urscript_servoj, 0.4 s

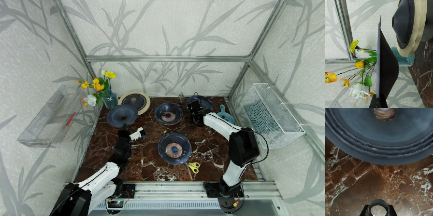R joints 23 104 78 -42 20 32, 405 -197 108, 46 -19 -87, -25 -97 8, 23. L joints -22 56 13 39 -36 88, 316 272 195, 98 20 -6, -6 0 -100, 2. Camera -116 47 890, 64 0 -77, 0 -100 0
servoj([0.4018, 1.8132, 1.3634, -0.7350, 0.3571, 0.5547]) # right
rq_move(195) # right
servoj([-0.3791, 0.9760, 0.2280, 0.6807, -0.6222, 1.5435]) # left
rq_move(250) # left

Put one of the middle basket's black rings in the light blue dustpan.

servoj([0.1077, 1.7756, 1.2289, -0.6276, 0.3607, 0.3432]) # right
rq_move(206) # right
rq_move(255) # left
